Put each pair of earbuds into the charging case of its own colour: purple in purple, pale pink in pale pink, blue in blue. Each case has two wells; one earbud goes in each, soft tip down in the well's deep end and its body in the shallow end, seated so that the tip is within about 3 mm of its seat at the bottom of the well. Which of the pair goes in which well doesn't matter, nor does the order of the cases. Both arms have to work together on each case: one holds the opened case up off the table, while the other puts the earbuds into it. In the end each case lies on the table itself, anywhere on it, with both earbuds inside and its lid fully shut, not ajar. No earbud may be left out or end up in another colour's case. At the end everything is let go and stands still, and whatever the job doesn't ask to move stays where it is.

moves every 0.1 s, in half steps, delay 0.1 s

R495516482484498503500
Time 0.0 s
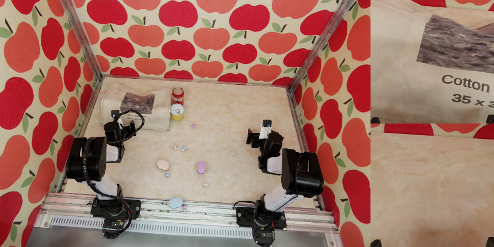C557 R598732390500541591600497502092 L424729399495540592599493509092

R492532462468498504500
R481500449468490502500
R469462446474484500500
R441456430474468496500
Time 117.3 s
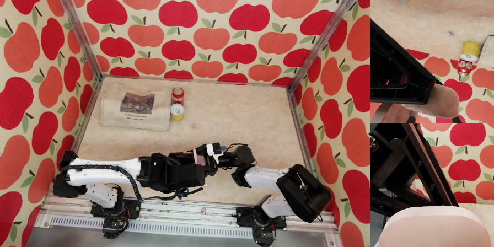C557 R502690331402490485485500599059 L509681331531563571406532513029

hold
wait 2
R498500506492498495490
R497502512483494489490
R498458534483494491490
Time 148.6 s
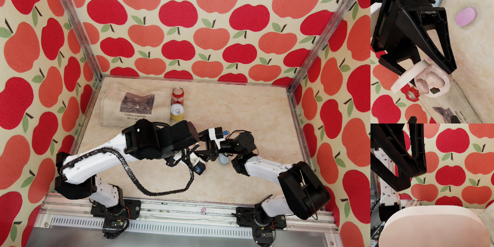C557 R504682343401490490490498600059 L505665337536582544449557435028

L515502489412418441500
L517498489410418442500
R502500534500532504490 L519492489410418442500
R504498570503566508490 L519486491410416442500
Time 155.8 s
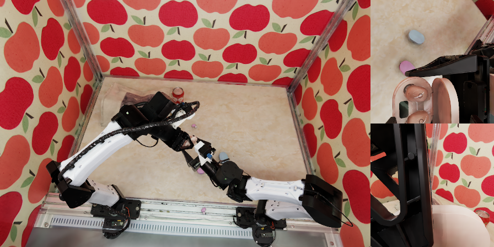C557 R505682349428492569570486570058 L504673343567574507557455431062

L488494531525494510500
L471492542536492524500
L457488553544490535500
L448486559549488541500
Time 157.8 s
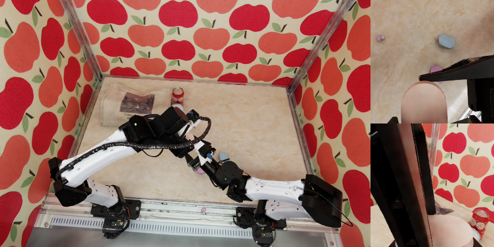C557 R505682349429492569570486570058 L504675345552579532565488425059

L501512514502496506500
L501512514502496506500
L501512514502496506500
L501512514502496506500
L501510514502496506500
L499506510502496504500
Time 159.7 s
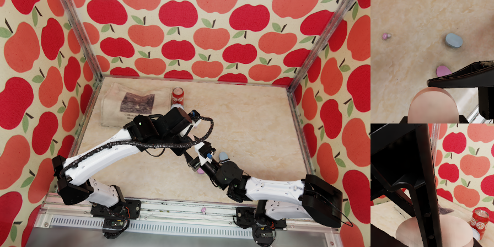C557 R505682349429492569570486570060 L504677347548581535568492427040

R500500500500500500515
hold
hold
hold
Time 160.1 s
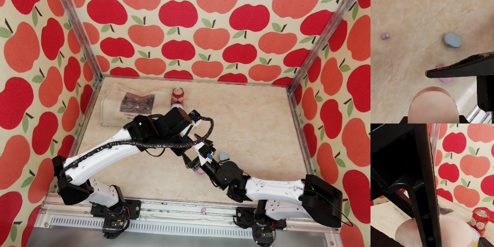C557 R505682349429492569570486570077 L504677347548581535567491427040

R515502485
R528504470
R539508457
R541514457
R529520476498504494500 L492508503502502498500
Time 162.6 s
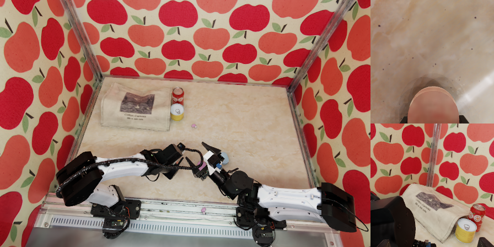C557 R512683341428492569569486571077 L490738346531589533577496436040

L486514497
L486514497
L486514497
L490510497
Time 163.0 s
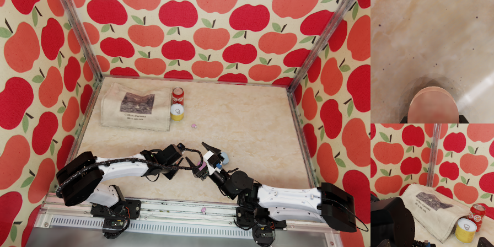C557 R512683341428492569569486571077 L489739346531589533578497437040

L494504498
hold
hold
hold
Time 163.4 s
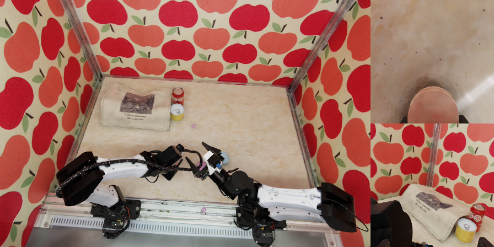C557 R512683341428492569569486571077 L488740345529589534578498438040

hold
L500500500498502500523
L500500500500502500523
L500500500500502500515
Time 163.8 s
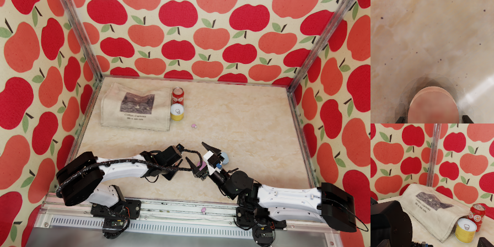C557 R512683341428492569569486571077 L488740345529589534578498438054

hold
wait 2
R512514497497504490500 L493490490500502496500
R524530496497510478500 L487480481501502490500
R551512483498514476500 L474456476497494480500
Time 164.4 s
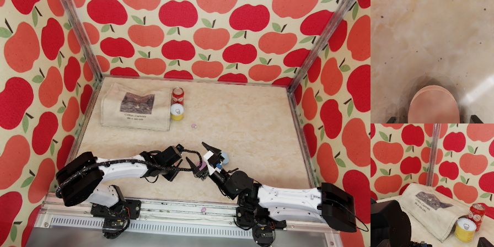C557 R512684341428493569570485570077 L488740345530589535578498438062

R570492467501516478500 L468438474492484472500
R589462454503516488500 L493434490471460482500
R597450452503518490500 L514440505451442491500
R587444448500510494500 L564462504435430510500
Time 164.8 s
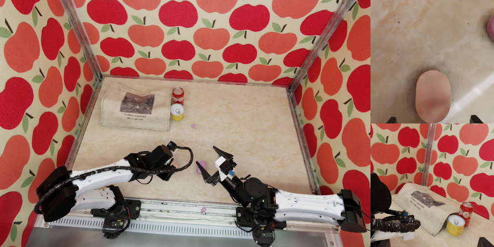C557 R523677333430492571572484568077 L486729343539585536582486445062

R579430447498502498500 L598480492427426523500
R557446458498498496500 L623496482436434528500
R542464471498498496500 L639498477446442529500
R526488492499504492500 L607500479461454522500
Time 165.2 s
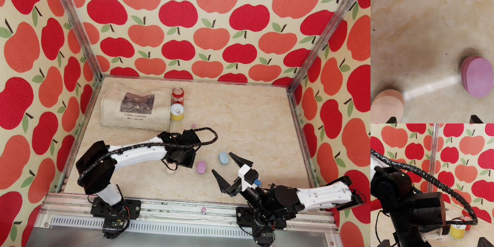C557 R532666322427489567568490572077 L506726347523596518596482477062

R518496503501506492500 L573502483473464518500
R516492507502506496500 L517504481481476515500
R514488505 L493504482485484515500
R512486503 L485506483489492513500
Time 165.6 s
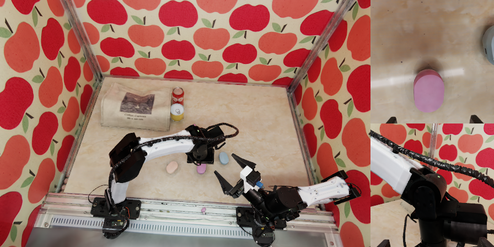C557 R534666322428491569570487571077 L520725346516598511599484494062

R508488503 L489506485491494511500
R508488501 L493506488493496508500
R504492502 L495506488494498506500
R502496500 L495504490494498504500
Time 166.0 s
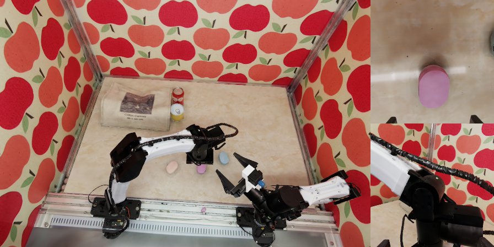C557 R535665322429491569570487570077 L519726345514599509599487496062

L496502492
L498502496
hold
hold
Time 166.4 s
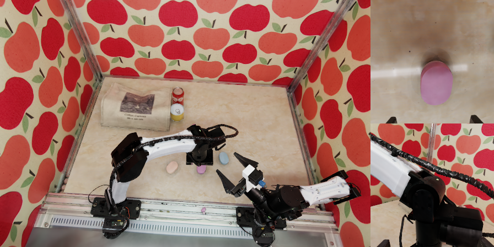C557 R536665322429491569570487570077 L519726344512599507599488497062

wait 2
L504508502500502502495
L504518502500504504495
L508534501499508508500
L510548501497510512500
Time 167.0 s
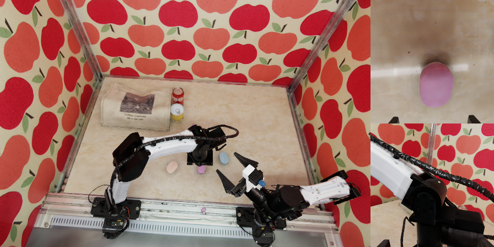C557 R536665322429491569570487570077 L519728344510599506599490498058

L514554503497512514500
L512556503497514514500
L508544501497514512500
L504532502499512508500
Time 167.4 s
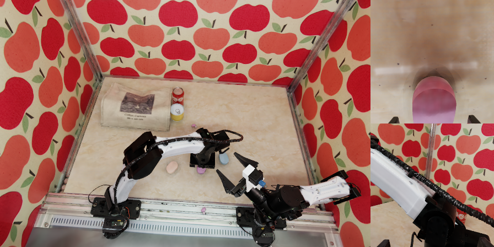C557 R536665322429491569570487570077 L521737344503600502600497494058

L500514502500510504500
L498504500502508502500
L498500502502506502500
L498500502502506502500
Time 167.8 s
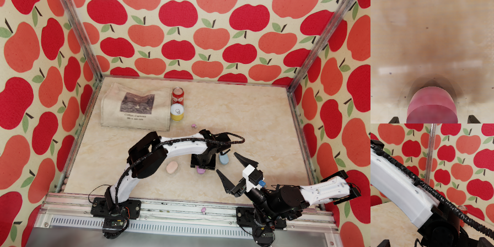C557 R536665322429491569570487570077 L522740344501600501600499492058

hold
hold
hold
L496502502502502502476
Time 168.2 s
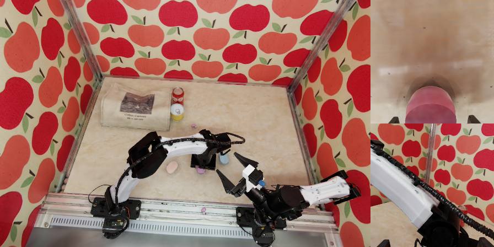C557 R536665322429491569570487570077 L522739344501600501599499490058

L496502502502502502476
L498502500500500502487
L498502500500500502494
L498500500500500500494
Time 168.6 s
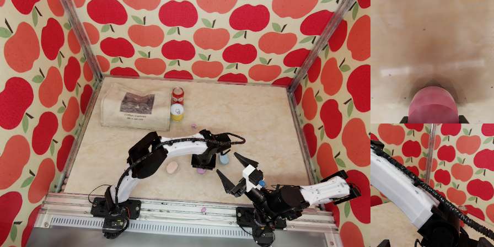C557 R536665322428491569570487570077 L522740345501600502599499489040

L498500500500500500494
R477512481507478492500 L492488495496500504504
R455524461517458483500 L487476489494500506500
R452544463520448475500 L489440485494500496500
R454562471520448469500 L495412482495500486500
R461576480514448463500 L482376469494500472500
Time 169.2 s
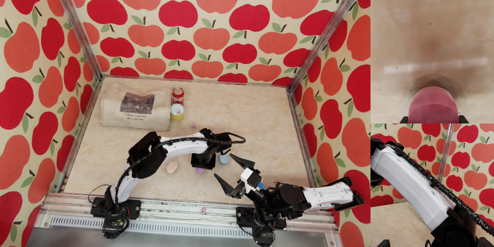C557 R532664320419489558559479578077 L520737344498600501599502489040

R458590477507444459500 L473340458493500458500
R456596475497440458500 L457324449493500452500
R456594469487436461500 L444332443491500452500
R456590473474436466500 L445354447493502456500
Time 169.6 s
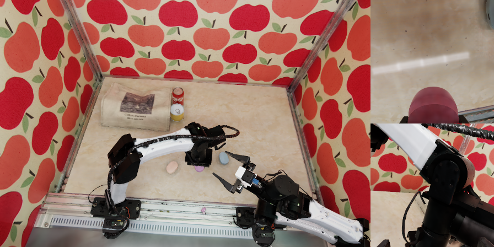C557 R530671324411498546544466583077 L517715338516599501598484487040

R457586481464436468500 L447372455493500458500
R466586502452446477500 L462400468496500466500
R475578518445456483500 L473426478496500472500
R483566517449468491500 L485458487497500482500
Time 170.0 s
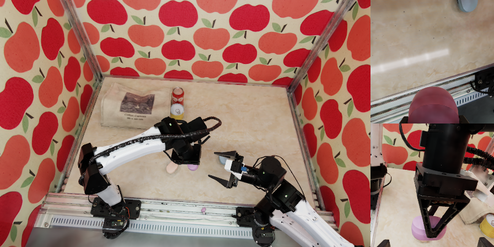C557 R525685328405519526521477595077 L509696332533594501593467487040

R489550513460478499500 L494478492497500488500
R494522498478484503500 L498484496497500490500
R498506494488490505500 L500486496497500490500
R499504492492494503500 L500484496497500488500
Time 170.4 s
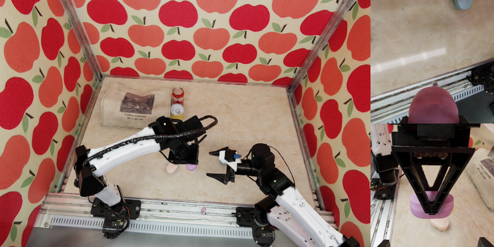C557 R523693330404526512511495599077 L508694331535594500593465487040

R500506498492498501500 L500484498497500488500
R500508500494500500500 L502484500499500490500
R502510502494502500500 L504486500499500490500
R502508504494502500500 L506492500502502494500
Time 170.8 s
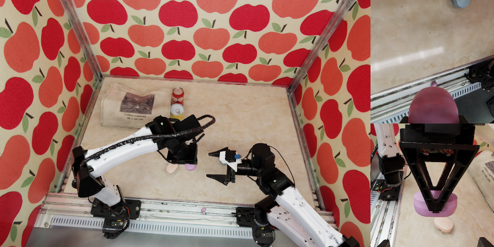C557 R523693329404525510509495599077 L507693331538593499592463488040

R502510502494502498500 L506498502
R500512500 L504500502
R500510500
R500510500
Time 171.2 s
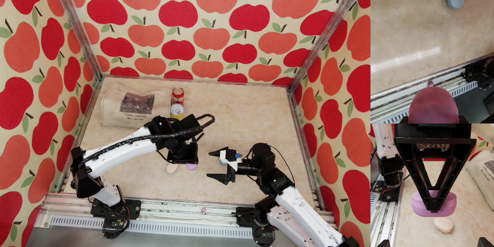C557 R523693329404525510510497599077 L508692331540592499591460487040

R500510500
R500508498
R500506498
R500504500
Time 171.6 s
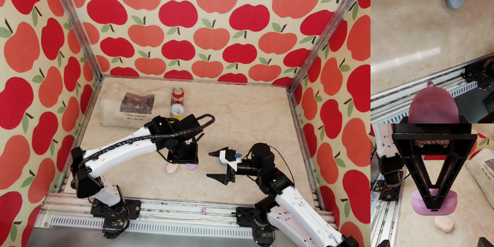C557 R523694329404525510510498599077 L508692331540592499591460487040

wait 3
R482508505
R462514508498500502500
R435518514
R419512523501504508500
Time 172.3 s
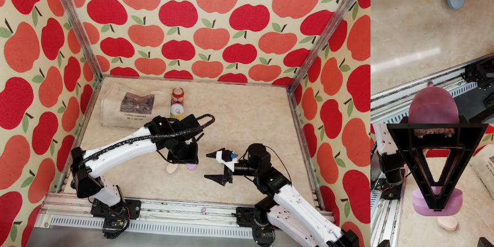C557 R519699329404529506507502600077 L508692331540592499591460487040

R430494529507508512500
R448478529511510513500
R474466526515510515500
R485460519515508513500
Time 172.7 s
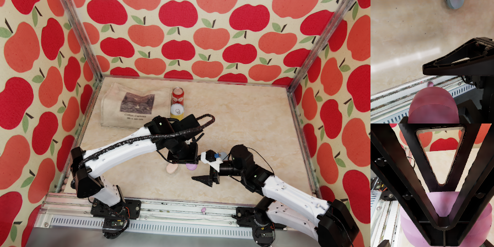C557 R510704330405530506508505600077 L508692331540592499591460487040

R491466513511504511500
R494474506508502507500
R494476504506500508500
R494478504506500508500
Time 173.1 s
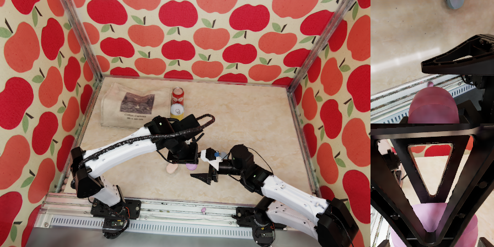C557 R509702332404528509510503599077 L508692331540592499591460487040

R494478504506500506500
R496484502504500504500
R498488502
R498490502
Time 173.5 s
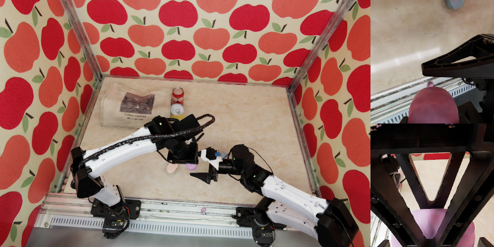C557 R509700332404526510510501599077 L508692331540592499591460487040

R498490502
R498492502
R500494500
hold
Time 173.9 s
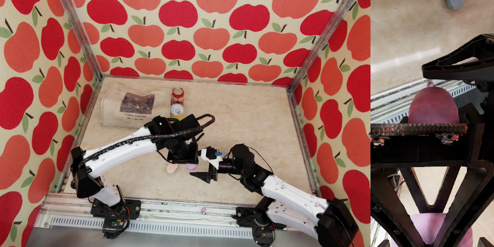C557 R508699333404525510510500599077 L508692331540592499591460487040

hold
hold
R500502500500500500468
R500502500500500500468
